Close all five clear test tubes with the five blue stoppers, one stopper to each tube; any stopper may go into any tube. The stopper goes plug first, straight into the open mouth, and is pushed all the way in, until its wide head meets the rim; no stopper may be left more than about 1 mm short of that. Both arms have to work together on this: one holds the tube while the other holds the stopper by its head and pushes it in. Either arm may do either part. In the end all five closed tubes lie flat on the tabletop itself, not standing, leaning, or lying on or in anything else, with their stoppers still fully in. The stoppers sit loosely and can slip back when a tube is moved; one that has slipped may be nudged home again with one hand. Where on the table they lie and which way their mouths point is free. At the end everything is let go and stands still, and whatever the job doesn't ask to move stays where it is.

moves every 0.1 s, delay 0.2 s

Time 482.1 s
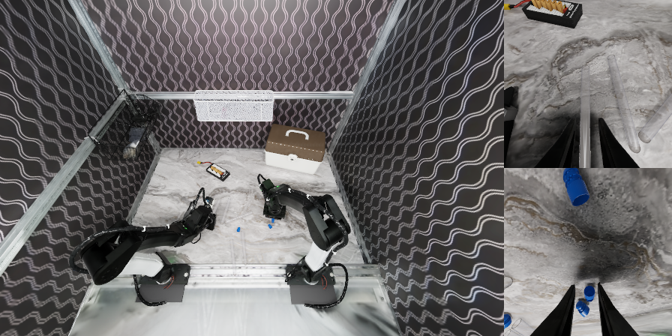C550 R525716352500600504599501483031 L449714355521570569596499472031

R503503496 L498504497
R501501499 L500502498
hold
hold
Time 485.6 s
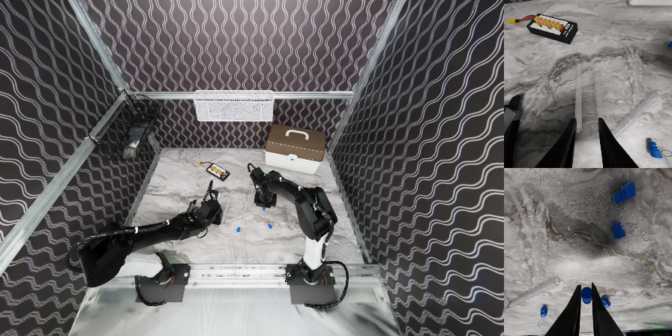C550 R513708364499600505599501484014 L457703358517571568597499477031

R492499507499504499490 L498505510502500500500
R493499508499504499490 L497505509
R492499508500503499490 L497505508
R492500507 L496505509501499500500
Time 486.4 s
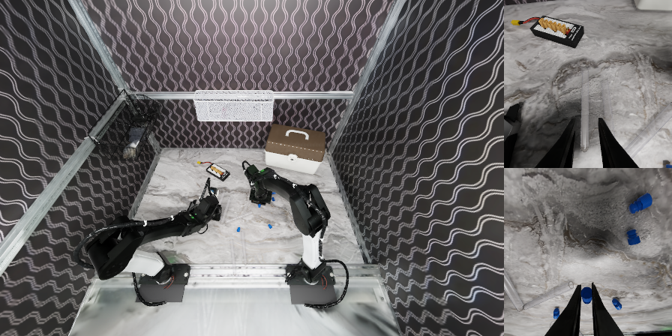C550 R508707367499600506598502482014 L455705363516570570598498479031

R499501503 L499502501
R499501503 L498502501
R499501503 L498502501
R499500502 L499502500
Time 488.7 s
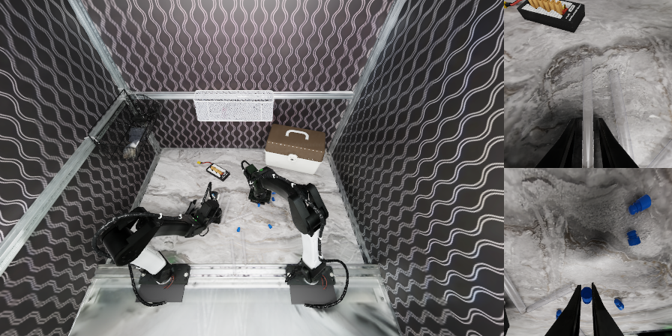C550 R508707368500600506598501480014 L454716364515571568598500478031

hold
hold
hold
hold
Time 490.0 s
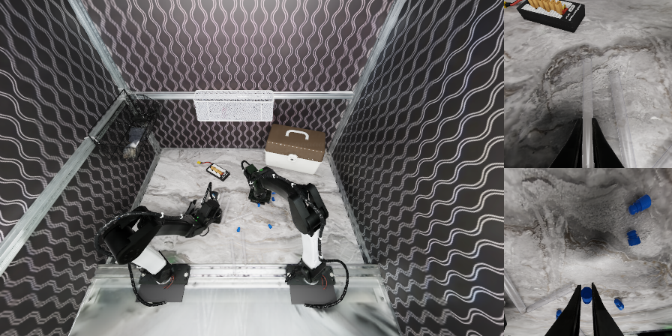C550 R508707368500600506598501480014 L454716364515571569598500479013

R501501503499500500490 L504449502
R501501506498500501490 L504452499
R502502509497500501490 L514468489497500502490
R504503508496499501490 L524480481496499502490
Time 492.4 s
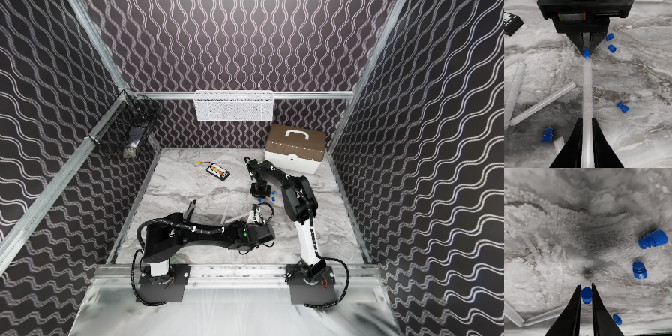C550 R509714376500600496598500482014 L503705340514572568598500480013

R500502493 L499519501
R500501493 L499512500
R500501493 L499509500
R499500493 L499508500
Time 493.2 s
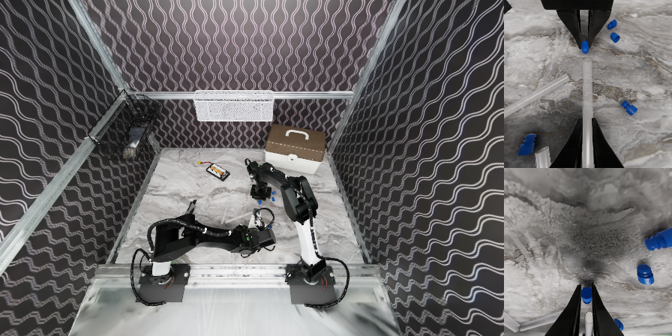C550 R510717374500600494598499483014 L504713340514572568598498481013

R499495496 L497509500
R499494497 L497506499
R499494497 L497503499
R499494497 L497503500
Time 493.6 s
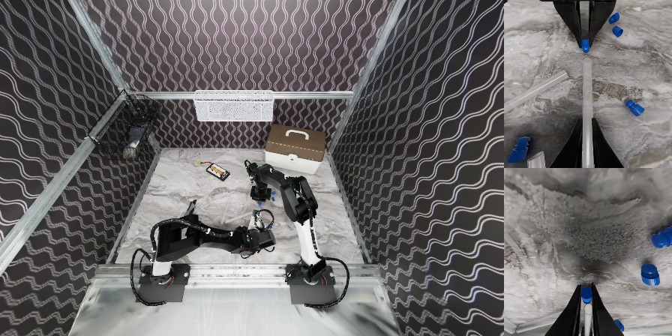C550 R509717374500600494599499483014 L504715340515572568598498481013

R499494498 L496503500
R499494498 L496503500
R499495499 L496502499
R500498499 L497502500
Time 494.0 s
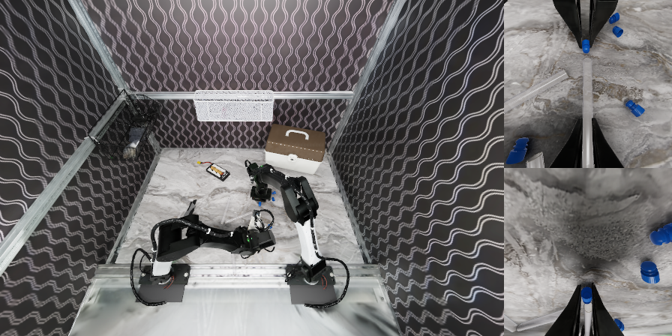C550 R509716374499600494598500482014 L504715340514571569598498482013

L497501500
L497501500
hold
hold
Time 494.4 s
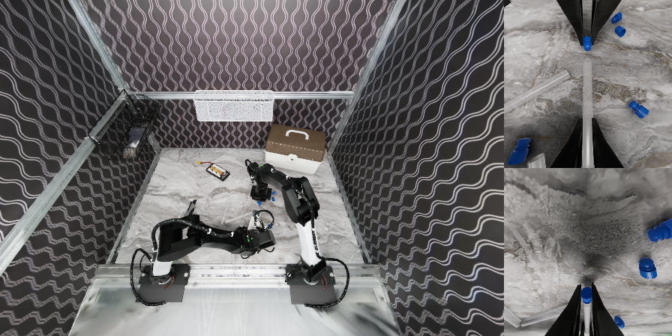C550 R509716373498600495598501482014 L503716340513571569598500482013

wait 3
R499502497
R498503495
R497503493
R496502493
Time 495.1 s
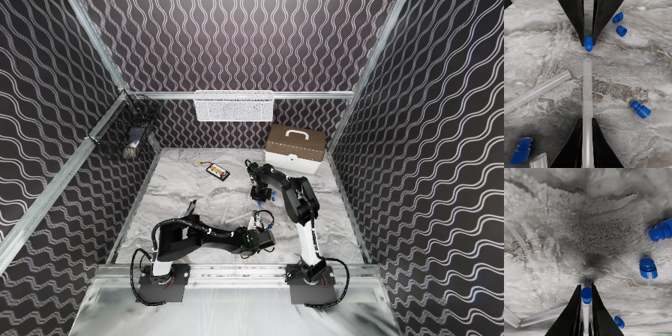C550 R509716372498600494598501482014 L503716340512571569598500482013

R496500495
R497498498
R498498501
R499498502
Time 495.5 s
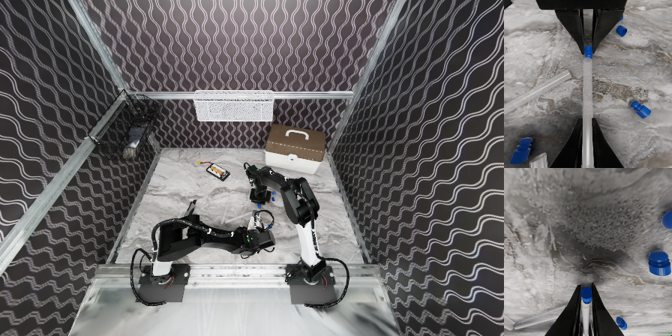C550 R508717370499600493598500483014 L503716340512571569598500482013

R499498502
R499498502
R500498501
hold
hold
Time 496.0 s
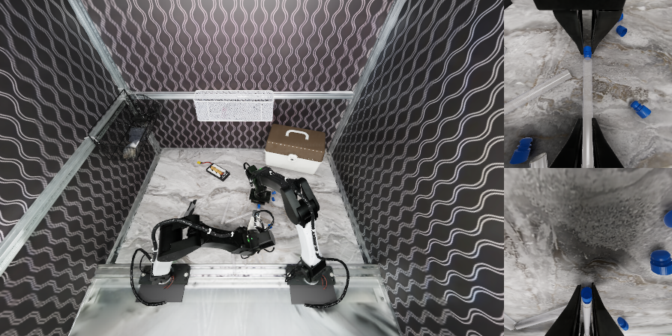C550 R508717370498600494598501482014 L503716340512571569598500482013

hold
hold
hold
R500501498
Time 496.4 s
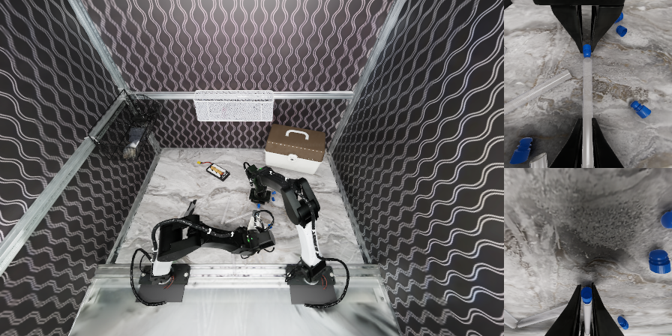C550 R508717370498600495598501482014 L503716340512571569598500482013

R500501497
R499501495
R498500495
R497499494
R497499493
R498500492
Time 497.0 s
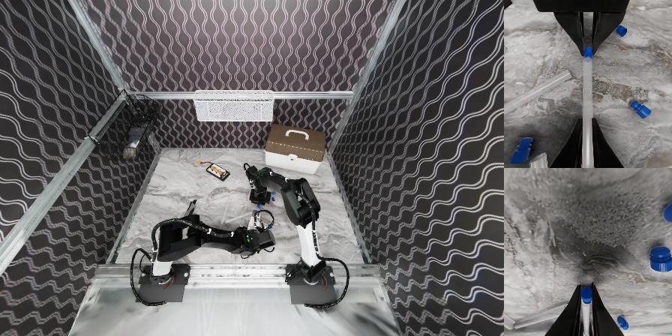C550 R508717369498600495598501482014 L503716340512571569598500482013

R498500493
R498500493
R498500493
R498500495
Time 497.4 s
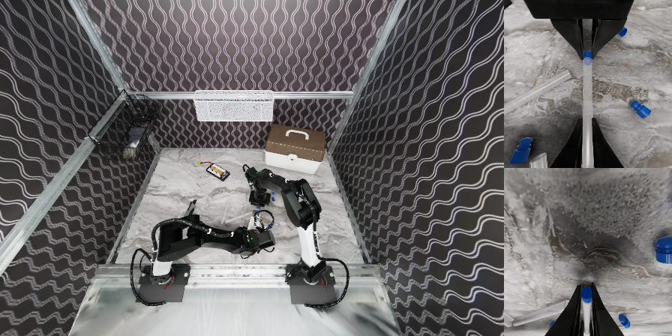C550 R507717367498600495598501482014 L503716340512571569598500482013

R499500495
R499500495
R499500495
R499500495
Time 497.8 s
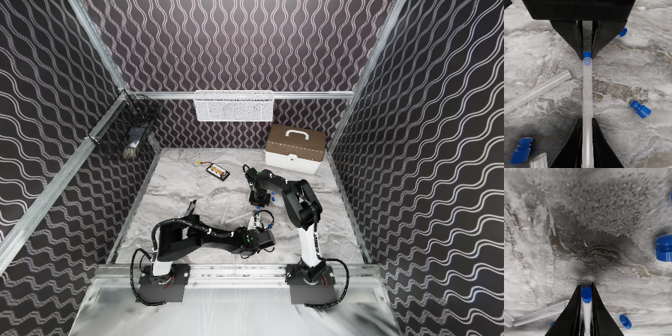C550 R507717367497600496598502481014 L503716340512571569598500482013

R499500495
R499500495
R499500495
R499500495
R499500495
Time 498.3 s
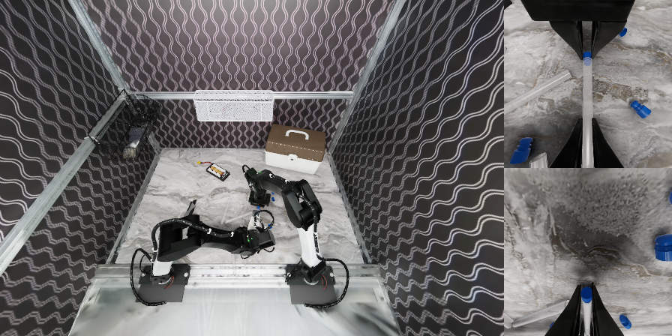C550 R507717367498600496598501482014 L503716340512571569598500482013

R500500495
R500500496
R500500496
R500500496
R500500496
R500500497
R500500497
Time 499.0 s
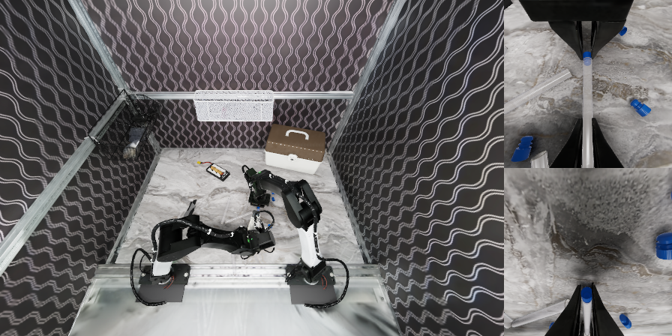C550 R507717366499600496598501482014 L503716340512571569598501482013

R500500498
R500500498
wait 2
R500500499499501500525 L502500501
R500500499499501500525 L501500501
R500500501500500499519 L502500501
R502501511505501499500 L502500501
R503501516507501498500 L502500501
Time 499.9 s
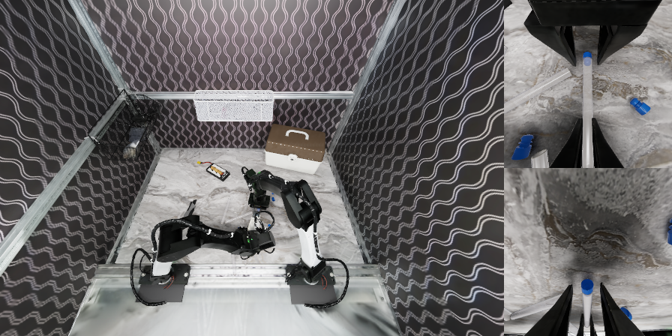C550 R506717362497599489598501482037 L503716340512571569598501482013

R502501515507501499500 L502500501
R502501514506501499500 L502500501500500499526
R502500511505501499500 L502500501500500499526
R502500507503500499500 L501499502501500499520
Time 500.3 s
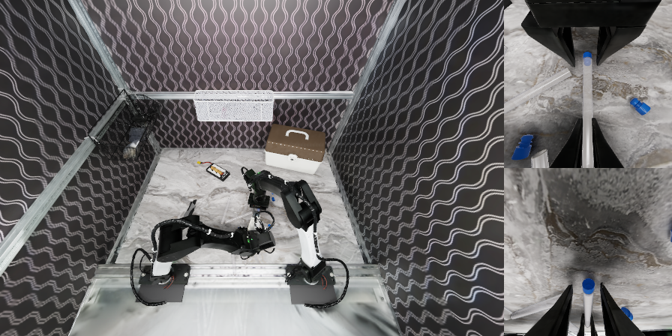C550 R506717363497600492598501482037 L503716339513572568598501481018

R502500504 L500497504
R501500502 L499498504
L498498504
R500494502 L498492503
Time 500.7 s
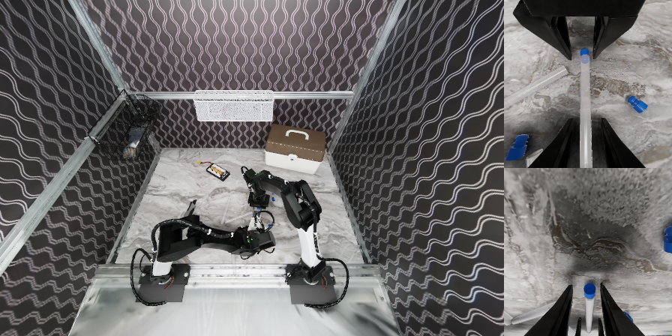C550 R506717365498600495598501482037 L504716339514572568598499481038

R500488503 L498486502
R501476506 L498475502
R501467509 L499464502
R501473505 L501464502
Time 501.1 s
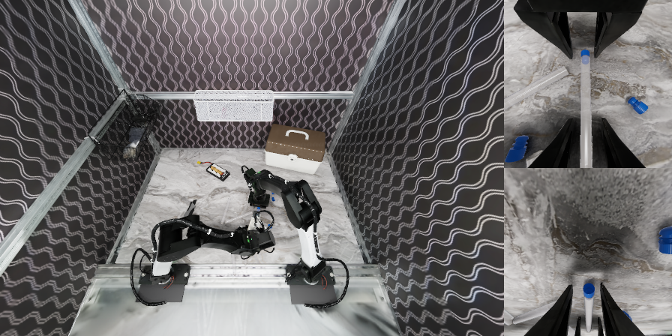C550 R507715366498600495598501481037 L503716339513573568598500481038

R502483499 L504468503502499498500
R503493493497498499500 L502478502
R502496494497498499500 L500484502
R501496496 L501485502
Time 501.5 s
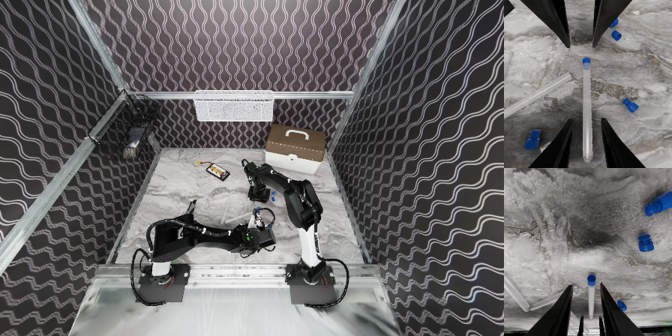C550 R507709369498600496598501480037 L503711339513573568598501481038

R500496497 L502484502503500498500
R499496499 L503485503503500497500
R499497500 L503487502502500497500
R498498500 L502493501
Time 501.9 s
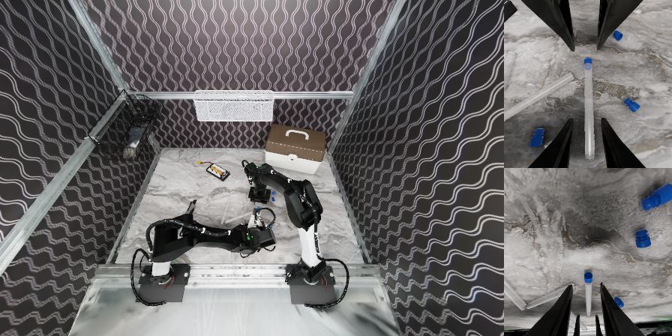C550 R507709367499600494598500482037 L503709339512572568598501481038

L502498500
hold
hold
R504496503504498500500 L498496495500499500500
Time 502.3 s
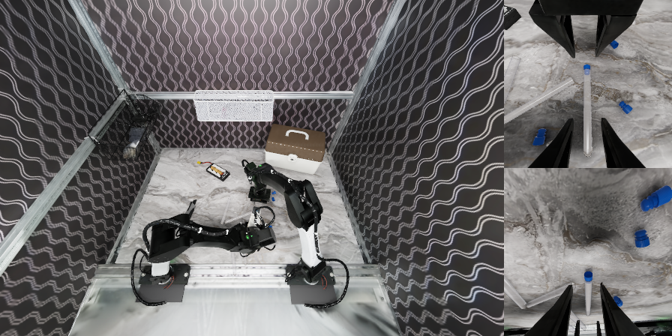C550 R507709368499600494598500482037 L503707340513571569598499482038

R509493505508495499500 L496491489500497500500
R517494508514491498492 L491490478500493500492
R525499511518488497492 L487490468500489499492
R529504514520486496500 L481495460500486500500
R528506519522485497500 L475499458499483500500
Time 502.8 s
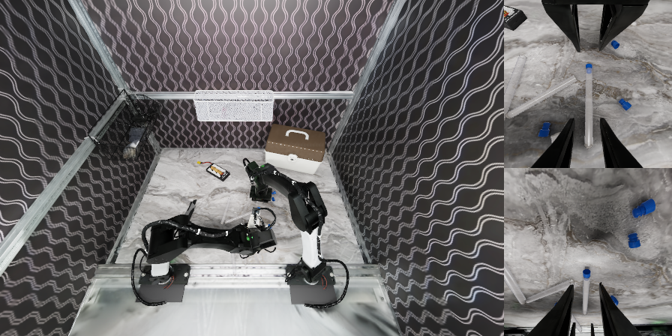C550 R511705368498600503599502489030 L503704335511571570599500485031

R518506519518488498500 L477502472500486501500
R515505520519488499500 L475505475500485502500
R513504521519488499500 L475508476500486503500
R516505517517489499500 L477509476500486503500
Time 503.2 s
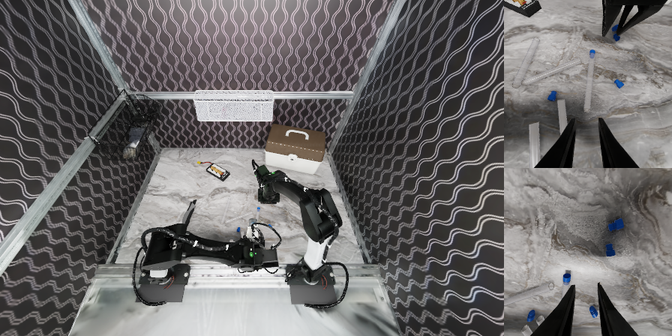C550 R518705370498598519600502502030 L500702323506571570600496495031

R515502518517490500500 L478513476500488505500
R512502518516491501500 L479515481500489506500
R510503516515492501500 L480515485500491506500
R507503515513493501500 L481514488500492506500
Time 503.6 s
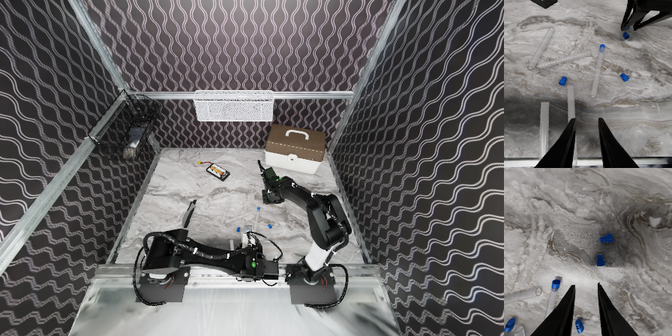C550 R523706372494595531599502512030 L497701316500571570600494506031

R504502513510495501500 L484514490500494506500
R503503511509495501500 L486515491500495506500
R503504509508496501500 L487517492500496506500
R504506508507496501500 L487518491499496506500
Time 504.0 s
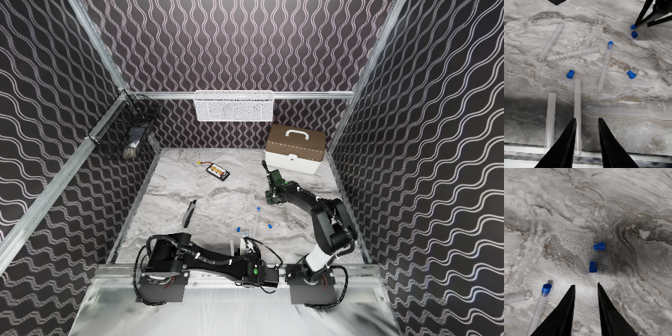C550 R526706375492592539598501518030 L495702313497571571599494511031

R504506508507496502500 L487518491499496507500
R502505507506497502500 L487517493499497507500
R499504505505498502500 L488516495499497507500
R497503505504498502500 L488514496499498507500
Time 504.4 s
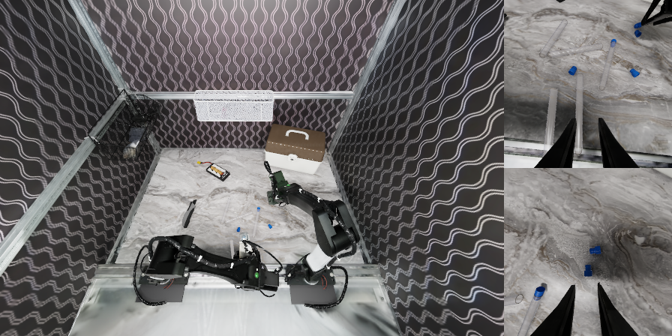C550 R528707376491590543598499521030 L494704312495570571599493513031

R497503504503499502500 L488513496499498507500
R497504503502499502500 L488513496499499508500
R498504502 L489513496499499508500
R498504502 L490512497498499507500
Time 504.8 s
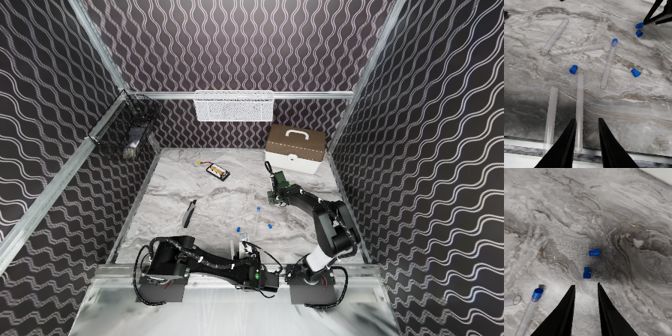C550 R528707377490589545597499522030 L494704311494570571599493515031

R499503502 L493507498498499505500
R500502501 L496503499
L498501500
R501502500
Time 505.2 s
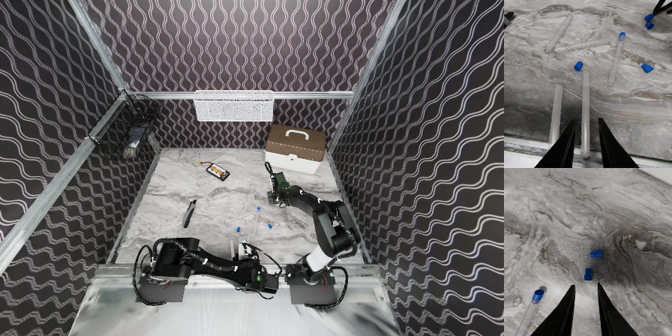C550 R527707377489588546597501523030 L491707310490571570599499515031

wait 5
R500508499 L501507500
R500514499 L501512500
R501518499 L500516500501501499500
R501519499 L500516500
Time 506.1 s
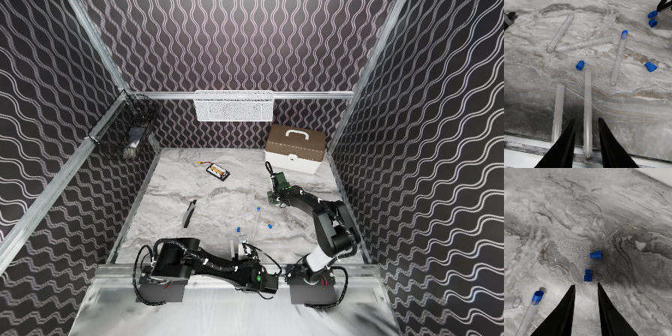C550 R528708377488588546597501523030 L491708310489571570599500515031

R500514501 L499515500
R499511502 L500513500
R499510503 L500512500
R500511502 L499512501
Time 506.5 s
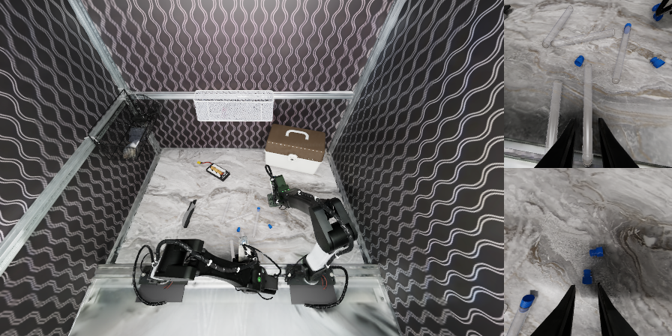C550 R528713377489589545597500523030 L491712310489571570599500515031

R500511501 L499512501
R500508500 L498509501
R499505500 L499507500
R499503501 L499504501
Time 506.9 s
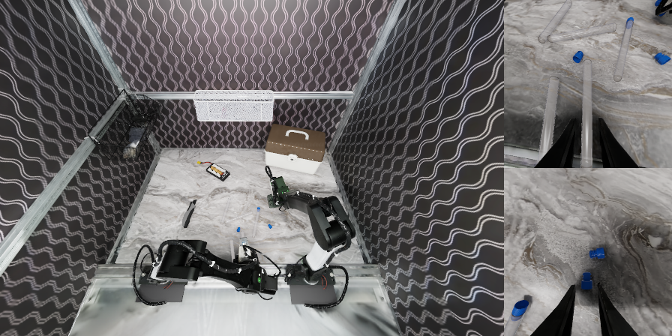C550 R528716377489588545597501523030 L491715310489571570599500515031

R500503500 L498503501
R500503499 L498503501
R500503499 L498503501
R500503499 L499502501
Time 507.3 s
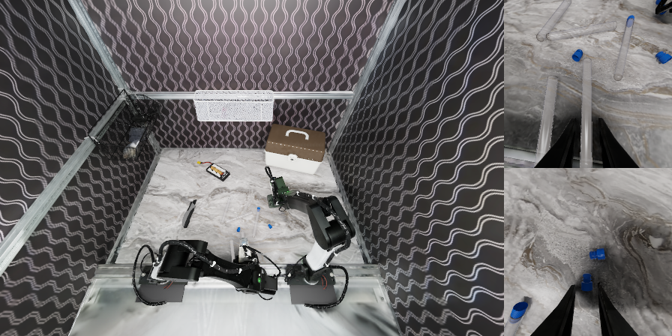C550 R528716377489588546597501523030 L491715310490571570599499515031

R500503499
hold
hold
hold
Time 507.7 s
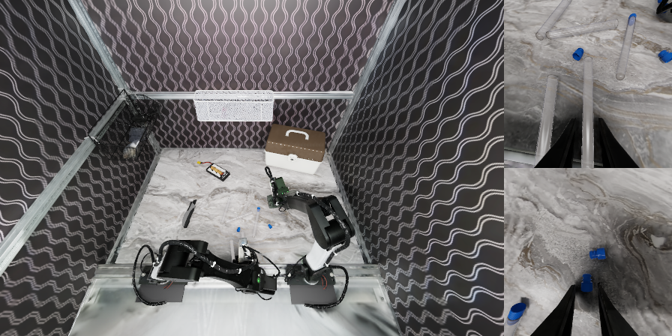C550 R528717377489588546597501523030 L491716310490571570599499515031

hold
R500500500500501500478 L500499500501500500477
R500500500500501500478 L499499500501500500477
R500499500500500500489 L499500500501500500490
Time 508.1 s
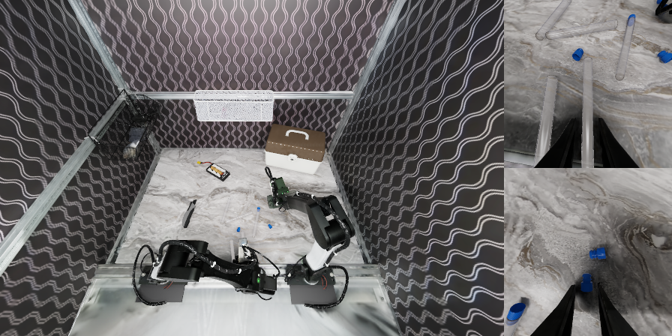C550 R528717377489588546597501523019 L491716310490571570599499515019

R500499500500500500494 L499500500500500500495
R500500500500500500494 L500500500500500500495
R500500500500500500495 L500500500500500500495
R500478500 L500478500
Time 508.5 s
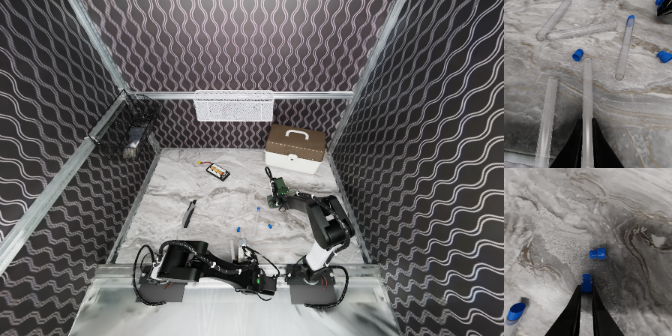C550 R528717377489588546597501523014 L491716310490570571599499515013

R500457500 L500457500
R500458500500496500490 L500450506500504500490
R499464503503492500490 L503448513499509497490
R500483499501486500490 L500461522500516498490
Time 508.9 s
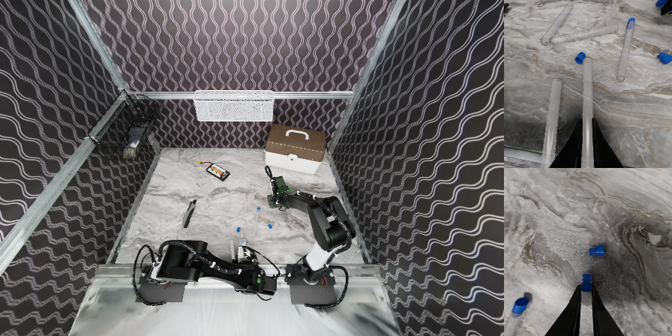C550 R528711377489588545597501523014 L491711310489570571599501514013

R501496496499481499490 L499476530500521500490
R499496498501477500490 L502488534501525501490
R497495498502475500490 L511490534500528499490
R495496498502473501490 L518489533500530496490
